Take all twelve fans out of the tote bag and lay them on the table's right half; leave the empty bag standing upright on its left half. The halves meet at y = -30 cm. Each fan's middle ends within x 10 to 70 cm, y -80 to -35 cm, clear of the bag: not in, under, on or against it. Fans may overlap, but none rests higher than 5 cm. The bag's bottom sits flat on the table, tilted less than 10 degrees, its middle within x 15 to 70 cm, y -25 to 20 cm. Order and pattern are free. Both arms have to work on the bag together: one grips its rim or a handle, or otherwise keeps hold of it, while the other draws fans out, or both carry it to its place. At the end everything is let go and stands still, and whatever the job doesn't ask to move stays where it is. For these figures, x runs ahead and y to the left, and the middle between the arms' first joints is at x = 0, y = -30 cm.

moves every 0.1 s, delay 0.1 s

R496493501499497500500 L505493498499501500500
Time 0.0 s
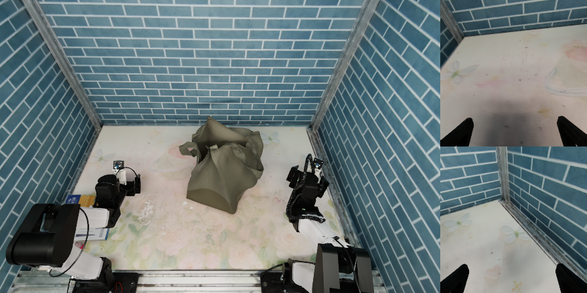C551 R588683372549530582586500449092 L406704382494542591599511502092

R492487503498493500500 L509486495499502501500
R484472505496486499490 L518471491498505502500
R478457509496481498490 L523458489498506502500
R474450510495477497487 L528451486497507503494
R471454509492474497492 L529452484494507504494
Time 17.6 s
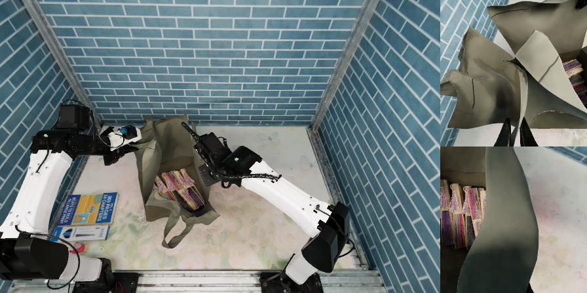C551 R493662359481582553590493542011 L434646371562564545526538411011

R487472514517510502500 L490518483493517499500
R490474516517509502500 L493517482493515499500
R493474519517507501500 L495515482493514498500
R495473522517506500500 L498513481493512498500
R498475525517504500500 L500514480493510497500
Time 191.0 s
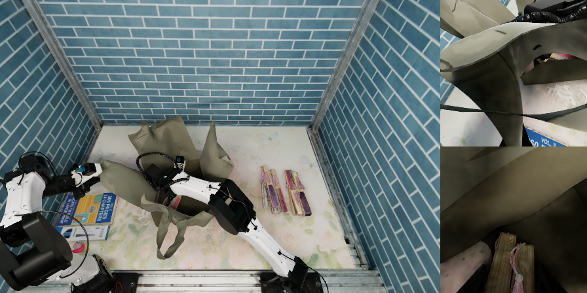C551 R462718382514579560598497482052 L403673359566554553538537415003

R500502494499505500490
R498502494499502500490
R498502494498500499490
R497502494498498499490
R497502494498498499495
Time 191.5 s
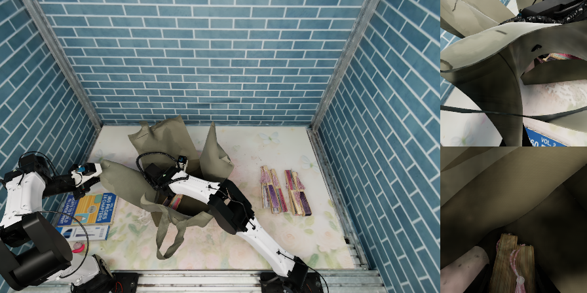C551 R463718382517579559597499475045 L403673359566554553538537415003

R497502494498498499495
R502501496499500499495
R507499498499503500505
R516496501499504501500
R525493503499505501500
R529485505499504501500
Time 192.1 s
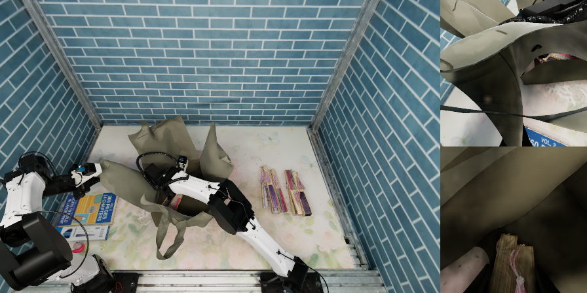C551 R463718382516579560596500473045 L403673359566554553538537415003

R531477506498503499500
R529463507497501497500
R528450507497499495500
R527435507498496494500
R524420507499494494500
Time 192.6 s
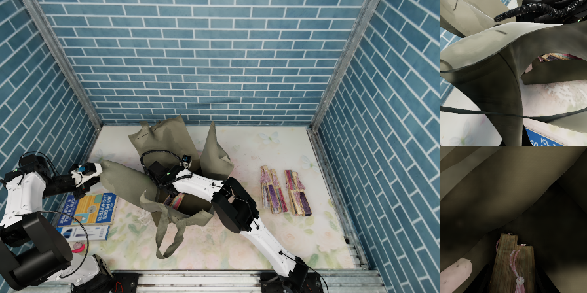C551 R465716382514582556596503471045 L403673359566554553538536415003

R519424508502494496500
R511428511506496501500 L499498501
R507430512508497503500 L499498501502501502500
R505424512509496504500 L499498501502501502500
R504426513510497505500 L499498501502501502500
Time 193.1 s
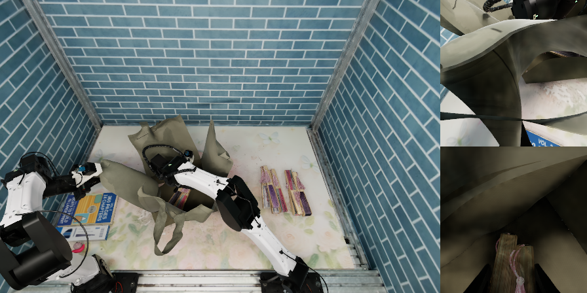C551 R470710381519585549597492476045 L404673359566554552539534415003

R504434514510498505500 L499498501502501502500
R505440514510499505500 L499498501
R504441514511499506500 L499498501
R504444515511500506500 L499498501
R504445515511500506500 L499498501
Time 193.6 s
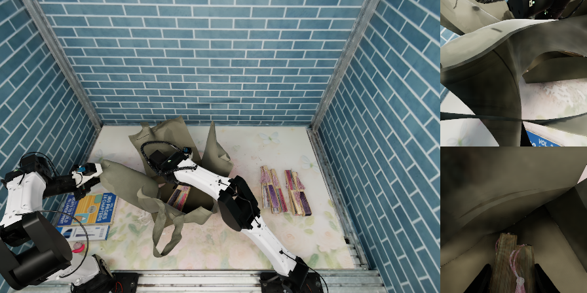C551 R470706381519586548597491479044 L404673359566554552538535414003

R503446514511500507500 L499498501
R501449514511501507500 L499499501
R501459513510502506500 L499498501
R501475510508502504500 L499498501
R501493505504502501500 L499498501
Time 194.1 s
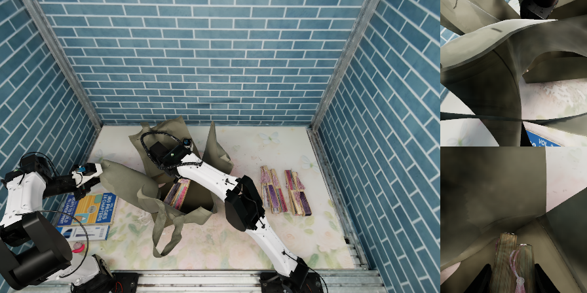C551 R470695383514583554598496480044 L404673359566554552538535414003

R500503502
R499507500
R499508500
R498508500
R499507499
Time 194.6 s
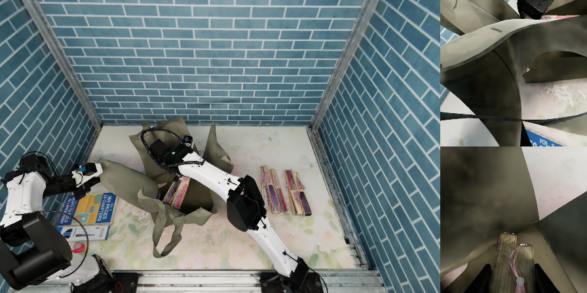C551 R471691384514581557598498479044 L404673359566554552538536414003

R499506499
R499506499
R499504499
R499504500
R500504500
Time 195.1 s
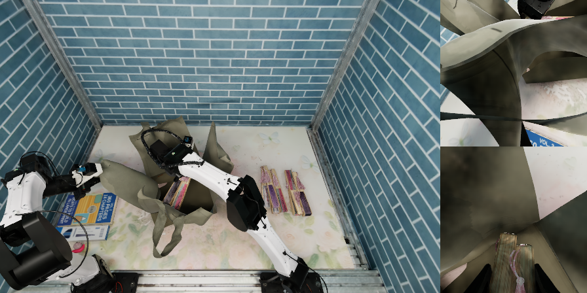C551 R471692384514581557598498479044 L404673359566554552538536414003

R500494500499496500490
R500485499499492499490
R501465498500485499490
R502446497500479499490
R504424494503475501490
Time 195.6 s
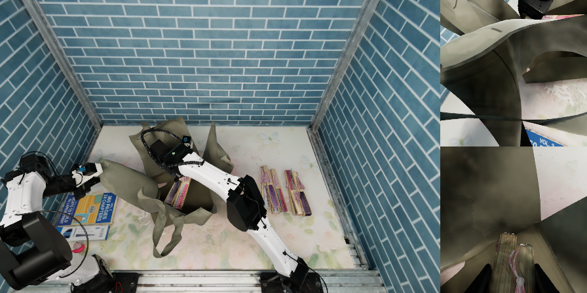C551 R471691384513581557599494485044 L404673359566554552537536414003

R507407491506473503490
R505424491506479503490
R507426488508481503490
R509431486509481502490
R515427483511482502490
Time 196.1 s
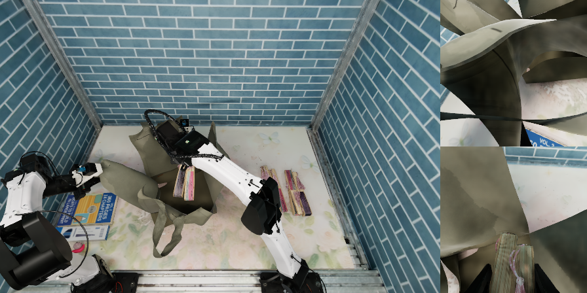C551 R473668383499577563600496506044 L404673359566554552537536414003

R520419482514484503490
R526416483515488505490
R529419485516491505490
R535438490511494503490
R539454496507497502490
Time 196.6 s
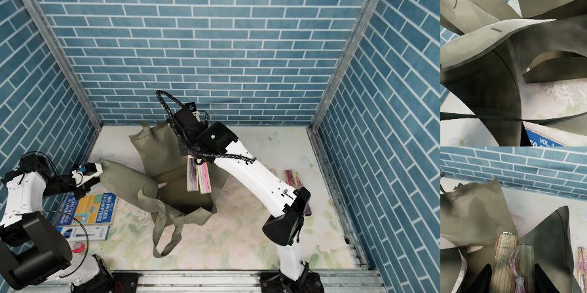C551 R482639376486566573598497521044 L404673359566554552537536414003

R541466499504498500490
R542479500500498499490
R543486498497498499490
R544490497495498500490
R530491495496497501490
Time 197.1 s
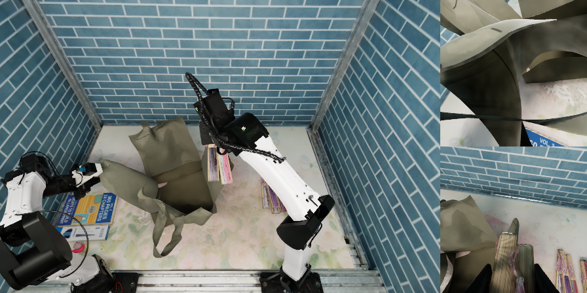C551 R499630379490564576599496516044 L404673359566554552537536415003

R529494495495496501490
R531496496495496501490
R537497497494496501490
R531494496496497501490
R527499495496496501490
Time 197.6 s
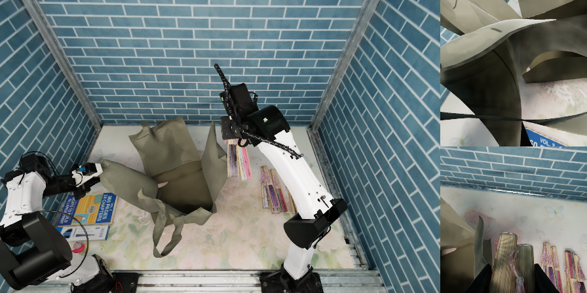C551 R515631382495570571599496511044 L403673359566554552537536415003

R525505496495495501490
R530511499494496501490
R524505499497496502490
R515511499498495503490
R509516500500494503490
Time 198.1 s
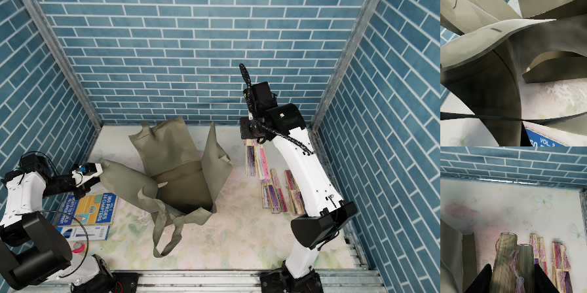C551 R529638384499577564600495508044 L403673359566554552537536415003

R509522504501495504490
R506511507503496504490
R499510509506495505490
R492512510507494505490
R492523509506495505490
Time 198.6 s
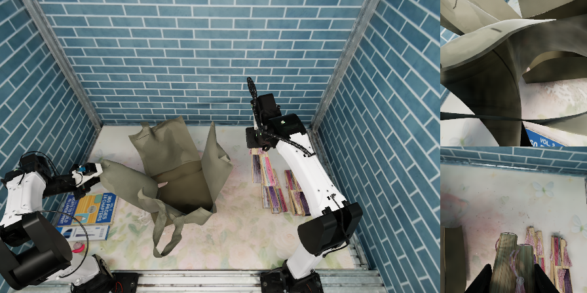C551 R534652384500581558599494509044 L403673359566554552537536415003

R492512509506495505490
R492511511507496505490
R491512513509496505490
R491522512507496505490
R492514510507496504490
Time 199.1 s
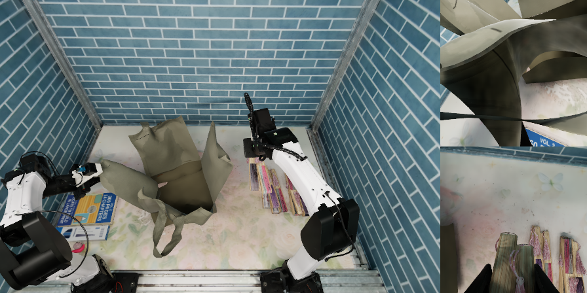C551 R534667386499583556599495510044 L403673359566554552537536415003

R491512512508496505490
R490514515508496505490
R491524514506496504490
R492516512506496504490
R491520514505496504490
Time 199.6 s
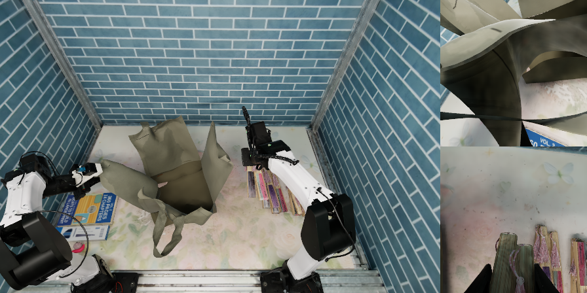C551 R533680387499582557599495510044 L403673359566554552537536415003

R490525515505496504490
R490534515504496504490
R491527513503496503490
R491525514504496504490
R490524516505496504490
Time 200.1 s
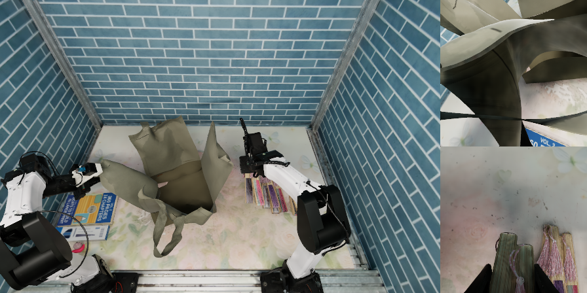C551 R533694389499583556599495510044 L403673359566555552537536415003

R490532515504496504490
R491526513503496503490
R491524511504496504490
R491519512505496504490
R492519511505496504490
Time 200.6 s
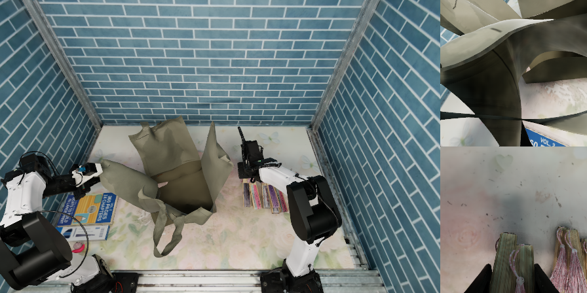C551 R532707391499583556599495510044 L403673359566555552537536415003

R492519509504496503490
R493515507504496503490
R493510507504496503490
R493506507504496503490
R493505507503496503490
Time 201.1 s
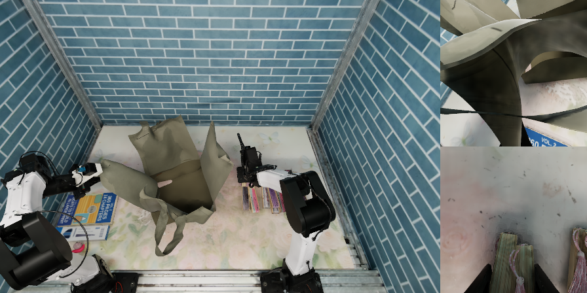C551 R532716392498582557599495510044 L403673360566555552537537415003

R494505505503497503490
R494506504502497503490
R494508503502496503490
R494508504502496503490
R494506503502497503490
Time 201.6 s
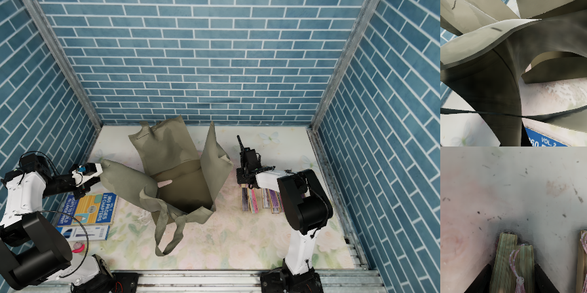C551 R532719392498582557599496510044 L403673360566555552537537415003

R495502503502497503490
R495502503501497502490
R495502503501497502490
R495502503501497502490
R495502502501497502490
R496501502501497502490
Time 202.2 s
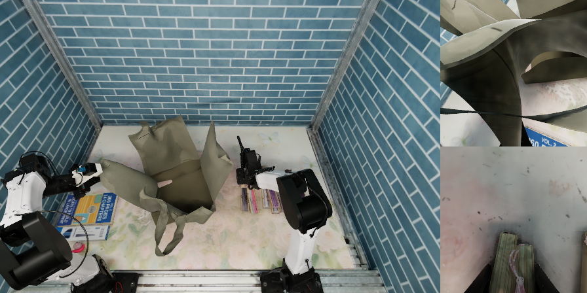C551 R531719393497581558599497511044 L403673360566555552537537415003

R497501501
hold
hold
hold
hold
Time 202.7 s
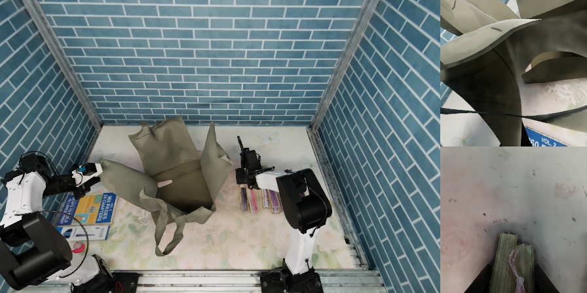C551 R530719393494581559599498513044 L403673360566555552537537415003

hold
R501501500500500499518 L502501498501500500505
R501501500500500499518 L502501496502500500500
R501501499499500499513 L503502494503500500500
R502501497 L503503494504500500500
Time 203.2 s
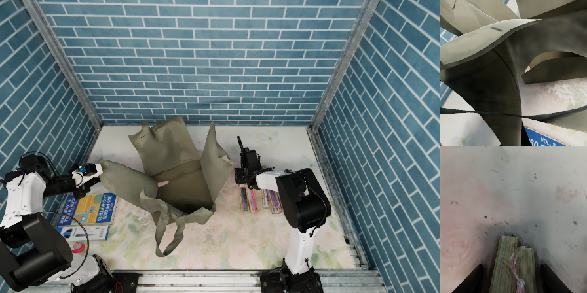C551 R530719394493580560599498514060 L403673359565555553537537415003

R502492496 L504503495505501501500
R502482496 L503502496506501501500
R503468494 L502502498505501501528
R504453493 L501502500504501500528
R502454497 L500502502503501500517
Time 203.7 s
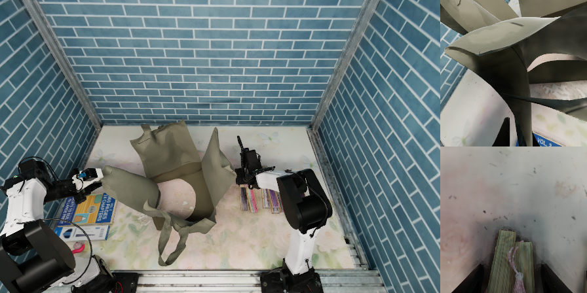C551 R530718392494582557599497514060 L405673356565553554537540416021

R506449497502502501500 L499503502
R511451492500503501500 L499504502
R512458491499503500500 L498504502
R516454489499504501500 L495503498500498501505
R519454486498504501500 L491500495499495500505
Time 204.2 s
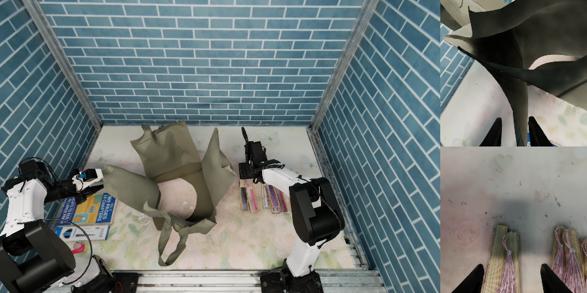C551 R534705390496583556599497511060 L405673356566552555537541417031

R519458485498504501500 L491499494498495499500
R520455484497503501500 L490498490497494498508
R519455482497503501500 L490497487496493496508
R517459482497502501500 L491496487496493496500
R518457480497502501500 L492495485496492495505
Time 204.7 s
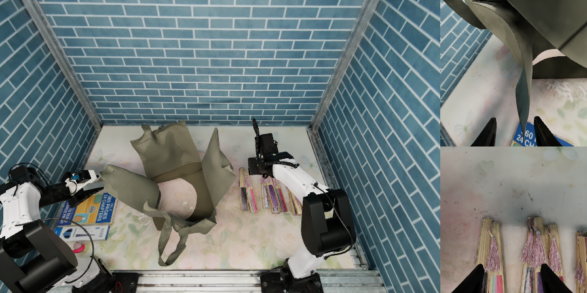C551 R543694386501585552600496505060 L399673354561552560546539420042

R518458479496502501500 L493495484495492495505
R516460480497502502500 L494496485495492495500
R514462481498501502500 L494496482495490493500
R511467481498500502500 L493497481494489493500
R506473485 L495498483495491493500
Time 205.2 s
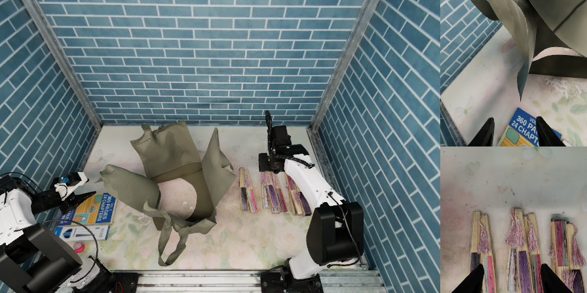C551 R550684381503588548600496500060 L395672350556551565556534424046

R501478489 L498498485495492493507
R498481492 L499499487495493493507
R497481495502499502500 L498499487496493494500
R497480497503499502500 L499498488496494495500
R497480498504499502500 L501499490496496495500
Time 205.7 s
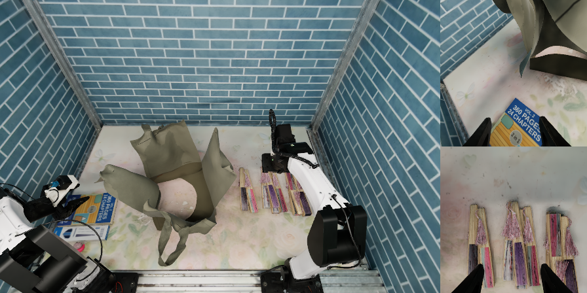C551 R553682378503590544600496500060 L390671344549551570568528432053

R497481498504499502500 L502499491496496495500
R497484499504499501500 L501499491497496495500
R498488499 L499499490497495496500
R498495500 L501499492497497496500
L503500495497499497500
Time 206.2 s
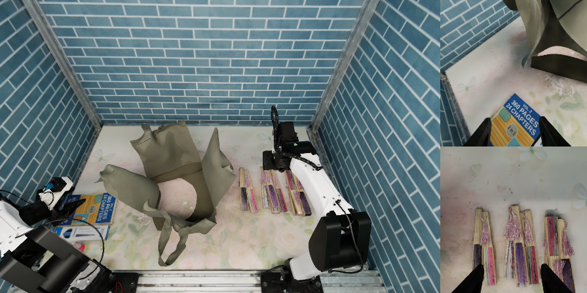C551 R552677378502588548600497500060 L388670341546551572573524436053

R499502500 L505500497498500497500
L504500497498500498500
L504500497
L504500497
L503500498
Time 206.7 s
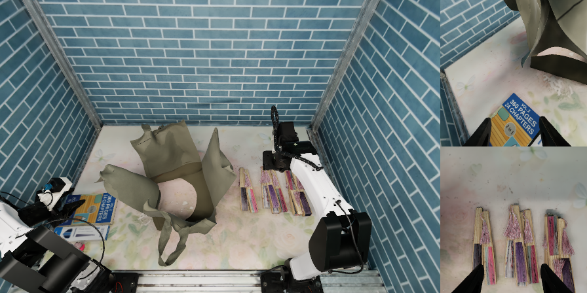C551 R552677378502588547600497500060 L389670341547551572574522437053

L502501498
hold
hold
hold
hold
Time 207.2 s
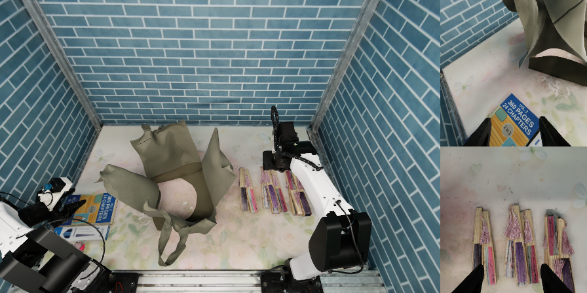C551 R552677378502588547600497500060 L389670340547551572574521436053

hold
hold
hold
hold
hold
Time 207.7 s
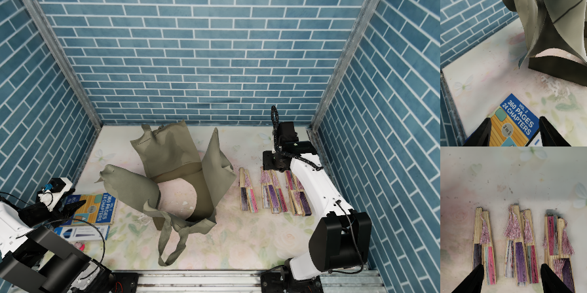C551 R552677378502588547600497500060 L389670340547551572574521436053

hold
hold
hold
hold
hold
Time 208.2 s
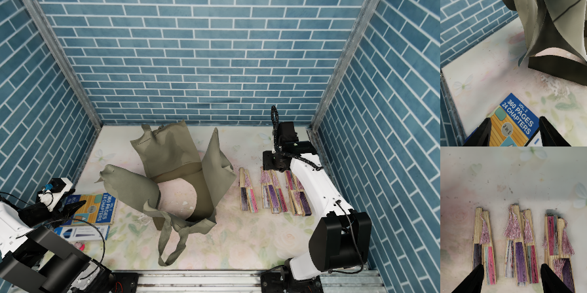C551 R552677378502588547600497500060 L389670340547551572574521436053

done
